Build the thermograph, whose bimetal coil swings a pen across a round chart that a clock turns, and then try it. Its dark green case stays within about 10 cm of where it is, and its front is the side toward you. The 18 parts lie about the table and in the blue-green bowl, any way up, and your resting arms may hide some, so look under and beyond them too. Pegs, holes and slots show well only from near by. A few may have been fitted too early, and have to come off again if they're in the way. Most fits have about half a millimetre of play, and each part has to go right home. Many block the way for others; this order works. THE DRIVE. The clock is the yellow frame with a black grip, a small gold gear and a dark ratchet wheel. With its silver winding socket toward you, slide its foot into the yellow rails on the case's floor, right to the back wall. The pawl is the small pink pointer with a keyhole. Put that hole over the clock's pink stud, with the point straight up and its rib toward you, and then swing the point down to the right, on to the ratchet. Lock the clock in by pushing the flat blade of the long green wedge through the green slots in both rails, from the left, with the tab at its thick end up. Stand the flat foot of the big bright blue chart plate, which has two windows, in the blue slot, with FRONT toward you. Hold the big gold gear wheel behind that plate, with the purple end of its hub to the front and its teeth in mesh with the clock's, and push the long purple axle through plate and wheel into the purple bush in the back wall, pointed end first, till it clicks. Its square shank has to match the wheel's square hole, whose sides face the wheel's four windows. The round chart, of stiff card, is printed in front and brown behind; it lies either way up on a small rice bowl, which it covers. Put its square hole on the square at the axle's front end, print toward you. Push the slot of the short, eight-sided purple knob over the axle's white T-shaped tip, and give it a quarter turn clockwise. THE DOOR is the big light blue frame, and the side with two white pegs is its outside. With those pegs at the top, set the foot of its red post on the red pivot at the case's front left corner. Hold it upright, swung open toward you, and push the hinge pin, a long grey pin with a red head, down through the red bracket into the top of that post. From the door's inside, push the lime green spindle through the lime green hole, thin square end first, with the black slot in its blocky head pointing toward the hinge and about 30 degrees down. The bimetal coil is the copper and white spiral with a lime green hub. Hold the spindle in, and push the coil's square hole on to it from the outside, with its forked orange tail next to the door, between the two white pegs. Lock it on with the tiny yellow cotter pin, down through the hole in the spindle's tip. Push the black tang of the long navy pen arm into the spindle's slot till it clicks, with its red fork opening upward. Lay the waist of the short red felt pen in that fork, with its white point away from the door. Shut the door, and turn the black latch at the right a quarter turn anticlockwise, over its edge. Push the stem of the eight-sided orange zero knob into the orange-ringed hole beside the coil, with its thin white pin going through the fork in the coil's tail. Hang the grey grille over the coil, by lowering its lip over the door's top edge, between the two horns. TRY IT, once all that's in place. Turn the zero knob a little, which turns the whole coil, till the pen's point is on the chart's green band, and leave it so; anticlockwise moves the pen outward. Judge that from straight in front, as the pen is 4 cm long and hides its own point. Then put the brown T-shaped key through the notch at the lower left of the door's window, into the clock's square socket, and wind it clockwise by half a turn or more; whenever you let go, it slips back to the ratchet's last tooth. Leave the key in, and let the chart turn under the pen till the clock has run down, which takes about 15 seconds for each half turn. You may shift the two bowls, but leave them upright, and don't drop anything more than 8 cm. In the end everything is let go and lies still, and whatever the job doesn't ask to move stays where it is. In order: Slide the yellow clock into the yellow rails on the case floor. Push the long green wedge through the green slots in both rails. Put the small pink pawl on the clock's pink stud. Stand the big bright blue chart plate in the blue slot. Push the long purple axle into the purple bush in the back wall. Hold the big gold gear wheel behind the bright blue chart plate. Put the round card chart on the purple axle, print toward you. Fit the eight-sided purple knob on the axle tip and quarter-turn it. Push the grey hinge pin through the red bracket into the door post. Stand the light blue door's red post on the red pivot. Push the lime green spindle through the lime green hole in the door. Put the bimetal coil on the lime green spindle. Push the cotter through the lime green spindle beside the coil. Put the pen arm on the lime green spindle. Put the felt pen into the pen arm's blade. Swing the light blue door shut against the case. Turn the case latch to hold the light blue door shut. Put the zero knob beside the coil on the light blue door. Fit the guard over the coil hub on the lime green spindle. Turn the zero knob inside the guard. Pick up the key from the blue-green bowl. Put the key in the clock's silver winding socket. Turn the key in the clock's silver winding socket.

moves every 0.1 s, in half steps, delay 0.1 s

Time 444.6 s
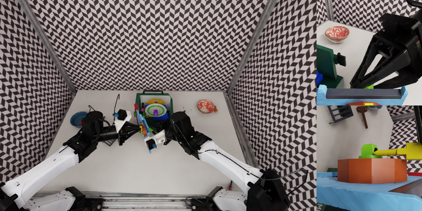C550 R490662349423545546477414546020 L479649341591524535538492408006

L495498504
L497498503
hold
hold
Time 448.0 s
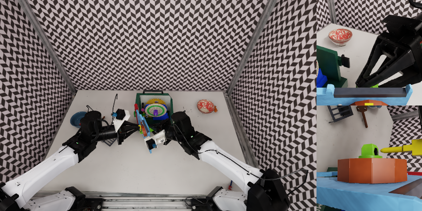C550 R490662350423545546477414546020 L478649342590522536538494408006

L500512500
L501508502
L500506500
L500504500
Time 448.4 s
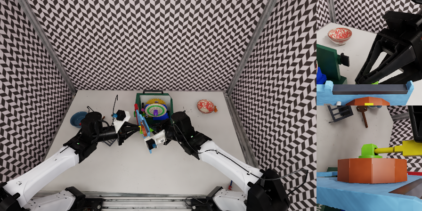C550 R490662350423545546477414546020 L478651342591522536538494408006

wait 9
L498504501
L498506501
L500510500
L500512500
L500514500
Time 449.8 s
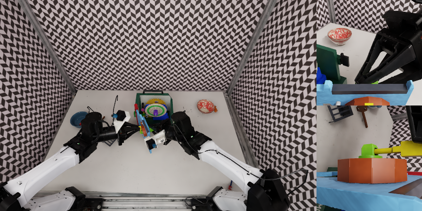C550 R490662350423545546477414546020 L478651342591522536538494408006

L500516500
L501514502
L501514502
L500514500
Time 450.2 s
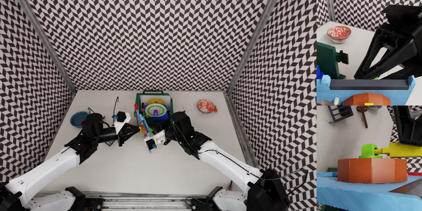C550 R490662349423545546477414546020 L478653342591522536538494408006

L500512500
L500508500
L498506501
L500506500
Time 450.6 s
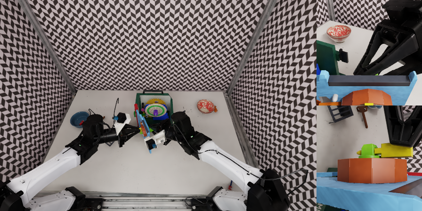C550 R490662349423545546477414546020 L478654342591522536538494408006

L500506500
L498506501
L498506501
L498506501
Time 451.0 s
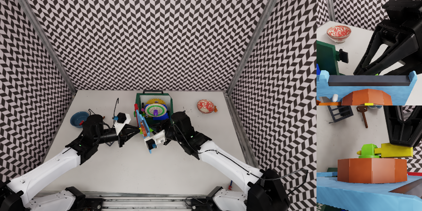C550 R490662349423545546477414546020 L478654342591522536538494408006

L498506501
L498504501
L500504503
L498504501
L498504501
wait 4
L500502500
L500500500
L500500500500500500518
L500500500500500500518
L502498499500500500514
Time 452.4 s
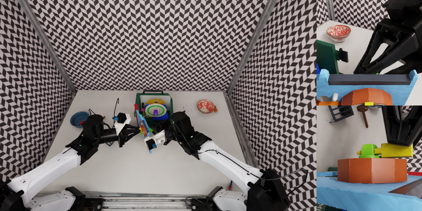C550 R490662350423545546477414546020 L478655342590523536538493408015

L503486497506502498500
L504478499509502495500
L504478499509502495500
L504478499509502495500
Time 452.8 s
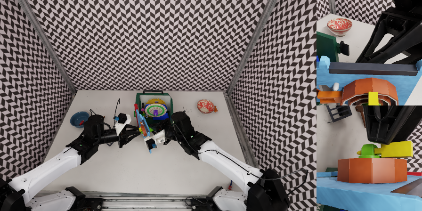C550 R490661350423544546477414545020 L478657343590525536539492408022

L504480499507502496500
L503484497506502498500
L503486497
L502488499
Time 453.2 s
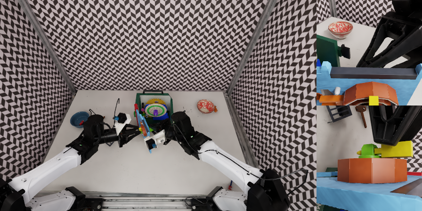C550 R490661350423544546477414545020 L478656343590524537539493408022

L502490499
L502492499
L502492499
L502494499
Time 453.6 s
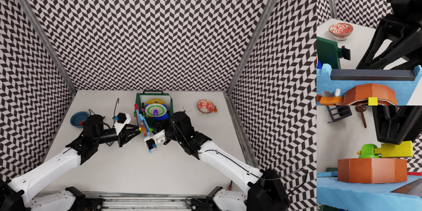C550 R490661350423544546477414545020 L478655343590523537539494408022

L502496499
L502496499
hold
hold
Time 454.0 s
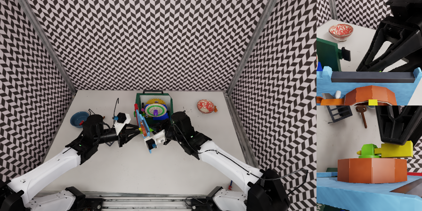C550 R490661350423544546477414545020 L478655343590523537539495408022

hold
hold
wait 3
L486510478493508501500
L472516458487516503500
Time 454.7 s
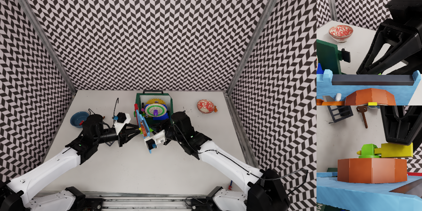C550 R490662349423545546477414546020 L478654342590522536538495408022

R500500503 L447512454485510505500
R501500504500502500490 L425514462485500507500
R501500504 L433520471485496507500
R501500504500506500490 L437524470482494507511
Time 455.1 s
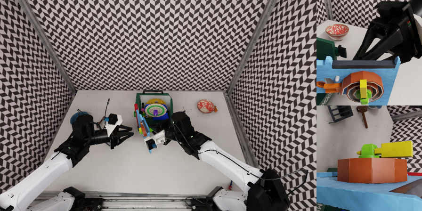C550 R490662349423545546477414546020 L469651337591523535537494407022

R501500507500510500490 L437526470478492508511
R502500509500516500490 L430520468478486511506
R499500508501520502490 L429510464479486510500
R495500504501524502490 L430502462481486511500
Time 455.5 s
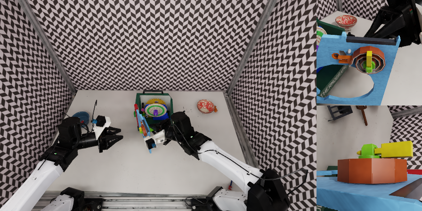C550 R490662350425545548478414547020 L458650334587527540544491411032

R495500504503528500490 L432504461479486510500
R495500504503532500490 L435508461479488510500
R495502504503536500490 L436510460478488508500
R494502502501538502490 L435500474482484507500
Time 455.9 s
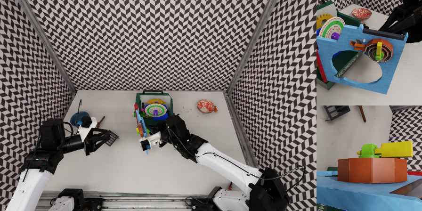C550 R487662348429546553481414548020 L446646331581533549554492416032

R493502504503538503490 L434490488487480503500
R498502510503534503490 L455494494489486502500
R492502509503534503490 L481506493487494498500
R487502506501534502490 L498516491488502495500
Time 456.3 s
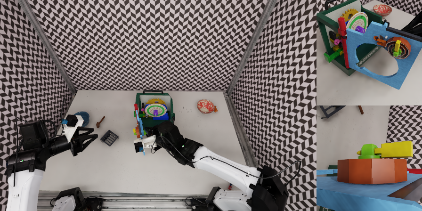C550 R485662346436546562487414550020 L436641330572536559565494424032

R480500504503538500490 L502518493489502494500
R479498503503538500490 L502514496490502495500
R480500504503538500490 L500514497490502495500
R481500503502538499490 L502514499490502495500
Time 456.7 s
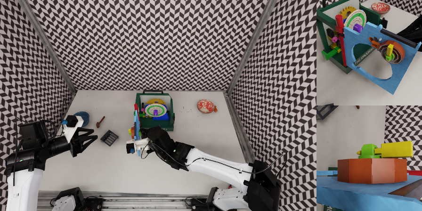C550 R479662344444545569493414551020 L436642329573537558564493424032

R481500503502534499490 L500512500493500495500
R483500504502532499490 L500508500
R494500505502526499490 L500506500
R494500505502522499490 L500506500
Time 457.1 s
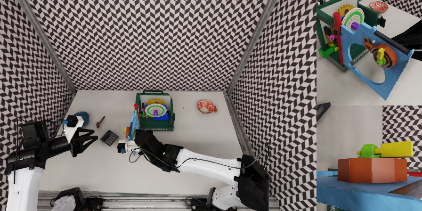C550 R474662343452545575499414551020 L436643329574537556564490423032

R495500504502520499490 L500506500
R491500505504518499490
R490498504504516499490
R490498504504514499490
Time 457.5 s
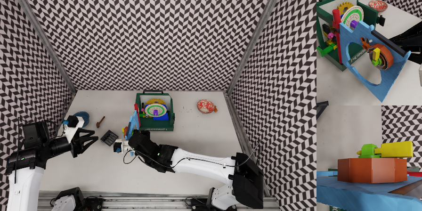C550 R472662343457546578502414551020 L436644329574538556564488424032

R491498502502512499490
R494496502503512500490
R494496502503510500490
R496496501504508499490
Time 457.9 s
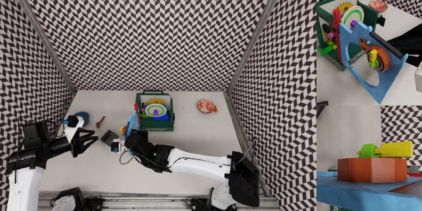C550 R471662343459546579503414551020 L436644329574538556564488424032

R497496503504508499490
R498496501504506499490
R498496501503506500490
R498496501503506500490
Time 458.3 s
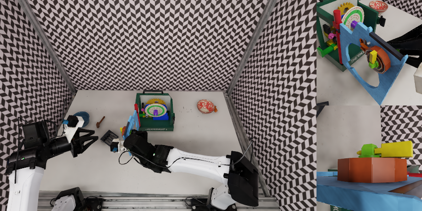C550 R471662343460546579504414551020 L436644329574537556564489424032

R498496501503506500490
R500496503503506500490
R500496503
R500496503
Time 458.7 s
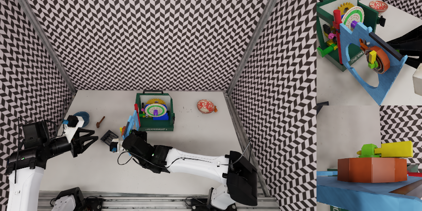C550 R470662343461545580504414551020 L436644329574537556564489424032

hold
hold
hold
hold
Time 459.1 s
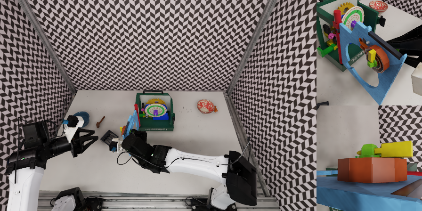C550 R470662343462545581505414550020 L436644329574537556564489424032

hold
R500500500500500500524
R500500500500500500524
R500500500500498500520
R502504499
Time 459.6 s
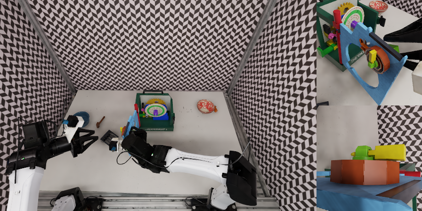C550 R470661343462544581506413550043 L436644329574537556564489424032

R502508499
R502508499
R502508499
R503508497
R503508497
R502508499
R503508500
R503506500
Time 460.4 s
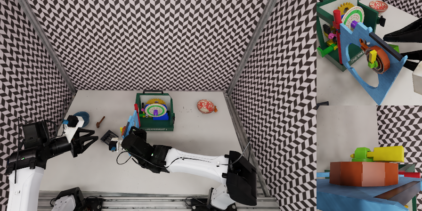C550 R470661343461544581506413550043 L436644329574537556564489424032

R503504500
hold
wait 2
R506498495 L498500504497494503500
R511498491499504498500 L497502508493486504500
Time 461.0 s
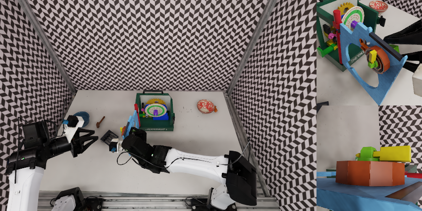C550 R470662343461545581504414550043 L436644329574538556564488424032

R512492487 L499502508493484504500
R513486484 L504500507494484505500
R520486483500506500500 L490506516492472507500
R525490483499510498500 L475510527488460508500
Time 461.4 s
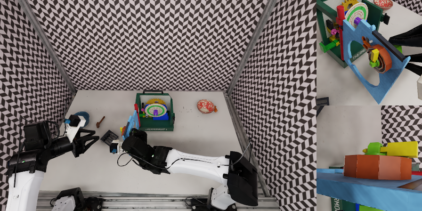C550 R471662342462546580503414551043 L437644329570541558568487428032

R538486470497512500500 L474512528486448512500
R546484455496514501500 L480508525486442512500
R560484448492522507494 L496504517488442513500
R573488450488528510494 L495500515489436512500
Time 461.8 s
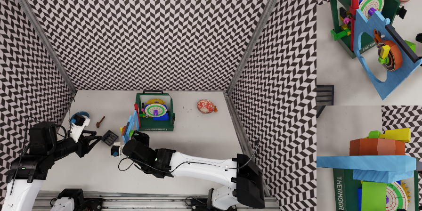C550 R474660336463547580505415552042 L438646329558549565579486440032

R589506462484538512500 L505496512489436512500
R603520472479546513500 L508488512489436512500
R609530480478550514500 L512482511489436512500
R612534483478552514500 L511482509491436513500
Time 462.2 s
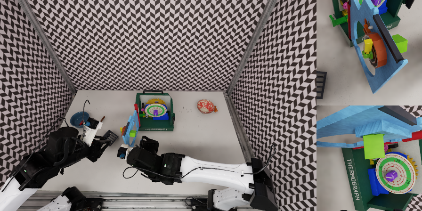C550 R485659330471551581520421557037 L448648325546560566586488451032

R610532484478552514500 L511484509492436515500
R608530484479552516500 L514482507493442514500
R609530485479552516500 L516478510498448513500
R610530487479552513500 L521478509499456511500
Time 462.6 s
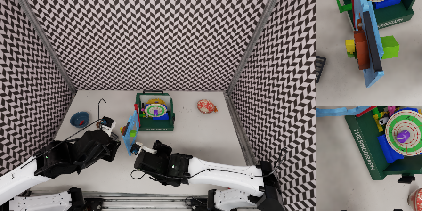C550 R499663327484559579539431560037 L458649325527570566595493469032

R609530485478552514500 L512474508504466507500
R606532485475550514500 L507474508505476506500
R606534482474550512500 L491480508507482505500
R605534481474548512500 L485480507508486503500
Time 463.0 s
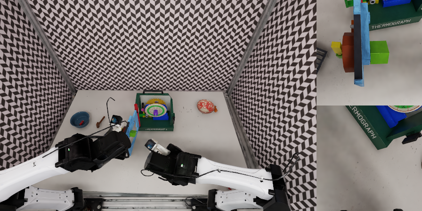C550 R513667326496567574559442556037 L464648325515573567598496481032

R602534478474546512500 L485484507508490503500
R602536478472544511500 L488482508508492503500
R598534476472542511500 L489482509508494503500
R595534476471542509500 L491482508508496503500
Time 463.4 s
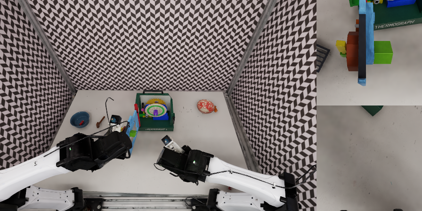C550 R527671324505575566576454547037 L463647325513573567599497484032

R593534475469538511500 L492486507507496502500
R590534475469538511500 L494492505504498502500
R588534474469534511500 L497496503
R583534473469530511500
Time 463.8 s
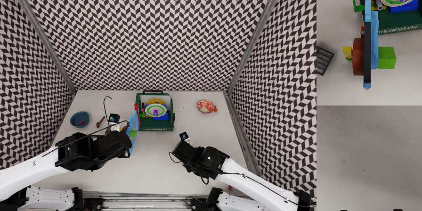C550 R541675323511583554589468532037 L462645326511571569599498486032

R583534473468528509500
R580534473468524512500
R578534474468524512500
R577532476469524513500
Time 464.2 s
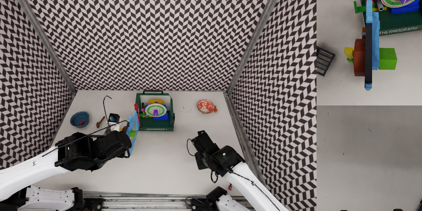C550 R556679322515590541597479512037 L462645326511571570599498486032

R545524479477510510500
R541522480479512510500
R548524482479516513500
R548520485482518510500
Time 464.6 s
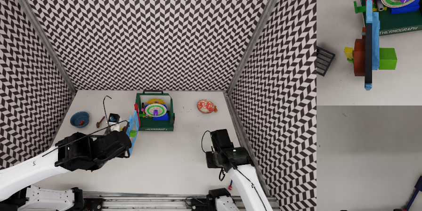C550 R567682320514594532599485498037 L462645326511571570599498486032

R549522484481518511500
R551524485479520513500
R567526479476532515500
R565526481476532515500
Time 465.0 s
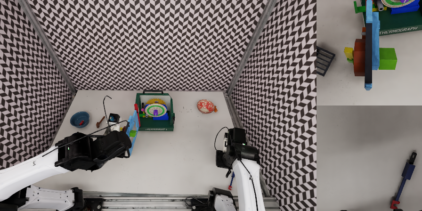C550 R578685318515597521597489480037 L462645326511571570599498486032

R538512489484518512500
R533504495488514510500
R531496499492512509500
R537500494491516511500
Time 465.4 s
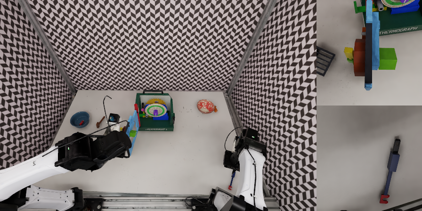C550 R586690316511599508594492466037 L462645326511571570599498486032

R532502494489514509500
R517498496492508509500
R514496498494506508500
R511496498494506508500
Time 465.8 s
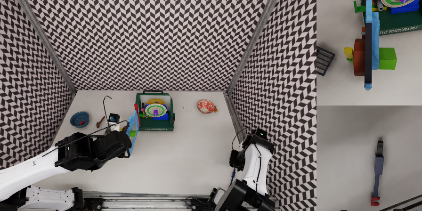C550 R592691316509600504591494459037 L462645326511571570599498486032

R513496497492506507500
R512498495492506507500
R513496494492508507500
R513496494492508507500
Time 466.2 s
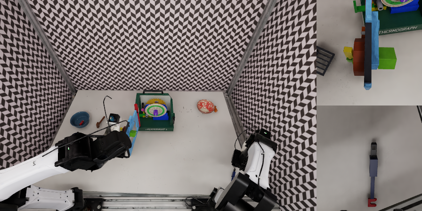C550 R594692315507600501589494455037 L462645326511571569599498486032

R507494496494504505500
R502494496495502507500
R499492496497500505500
R497492497497500505500
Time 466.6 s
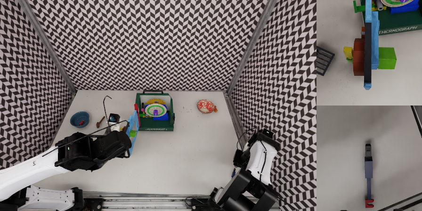C550 R596692315506600500588495453037 L462645326511571569599498486032

R495492497495500504500
R495492497495500504500
R495494494495500504500
R493498492495500504500
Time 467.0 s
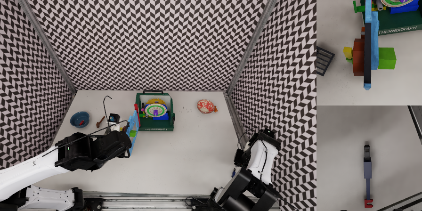C550 R597691316506600500588495452037 L462645326511571569599498486032

R492500494
R495500497
hold
hold
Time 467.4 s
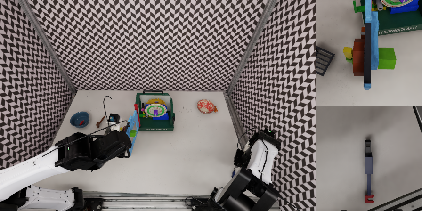C550 R596691315504600498588495453037 L462645326511571569599498486032

hold
hold
R510526512509498498500 L505510512503502497500
R519552526515498495500 L512518524505504496500
R519556526515496495500 L512522524505506496500
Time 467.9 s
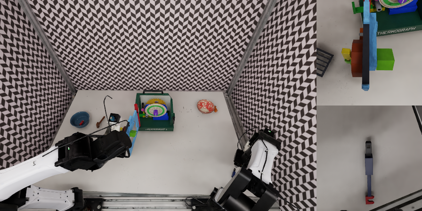C550 R596692315505600500588496453037 L463646327512570570599498485032

R508568509507498499500 L506524522502504499500
R502564499504500502500 L499518517502502499500
R494568487500500506500 L495516515
R496550490 L494514508
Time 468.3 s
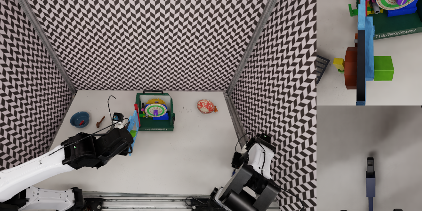C550 R597702316503600502588498453037 L464649330513570570599498484032

R499542496 L495516510
R502538499 L495518512
R499540496501500502500 L495520515
R499536496 L496516511
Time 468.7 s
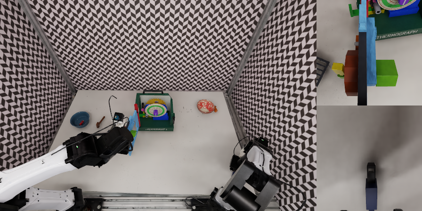C550 R596707315502600501588499453037 L464651332513570570599498484032

R500530497 L498512510500500500500
R499528496 L497514508
R496530493 L495518510
R495530491498500501500 L495522510
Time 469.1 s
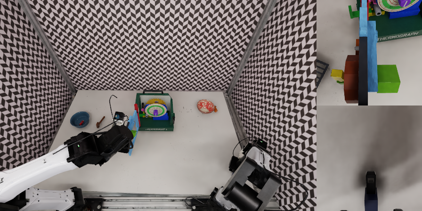C550 R596711315501600501588500453037 L464652334513570571599498484032

R493530492 L495522510
R495524494 L497518508
R495518494 L495514504
R496512495 L497510503
